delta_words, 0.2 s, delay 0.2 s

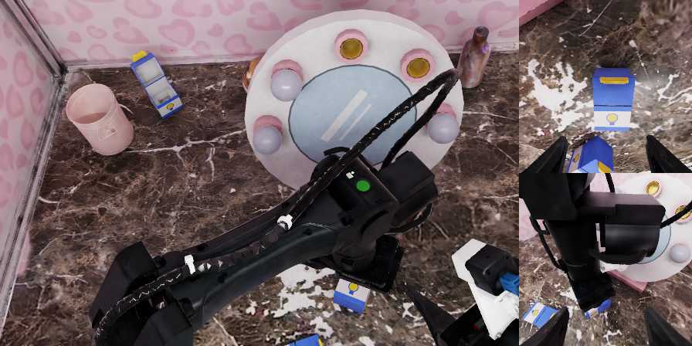R 125 610 186, -54 35 76, 81 -2 59, 72. L 31 757 247, 0 100 2, 92 1 -39, 71. Camera 856, -12 87 47, 99 13 0

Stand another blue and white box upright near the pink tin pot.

R up 2 tipaway 0 close 1 L right 5 down 10 near 10 tipnear 3 cw 1 tipleft 1 open 1
